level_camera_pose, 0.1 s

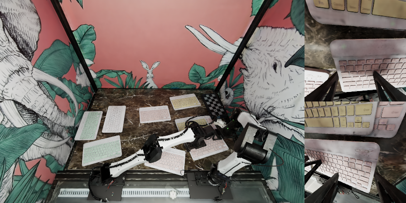R 454 800 357, -23 97 -7, 95 24 22, 80. L 286 835 309, 20 98 3, 95 -20 26, 78. Camera 869, 1 77 64, 100 -1 0
R613700339477597493595524522080 L572709327520598503595480526078

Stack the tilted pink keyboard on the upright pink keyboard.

R607696337468594491592533519080 L574701329528596505593472523078
